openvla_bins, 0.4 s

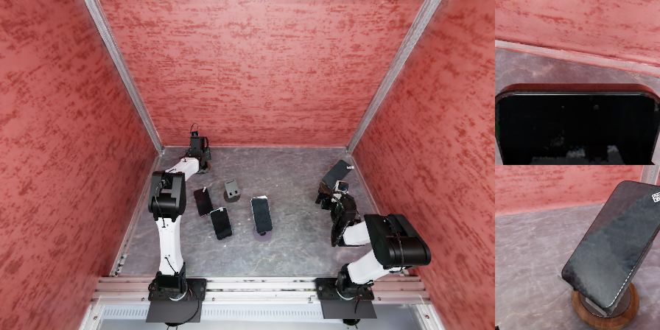R 381 121 907, 15 -57 81, 99 15 -8, 95. L -256 -63 1046, -22 -21 95, 97 -15 19, 72. Camera 877, 1 -64 -77

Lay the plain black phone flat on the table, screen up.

128 128 128 128 128 128 254 111 151 108 90 136 120 155
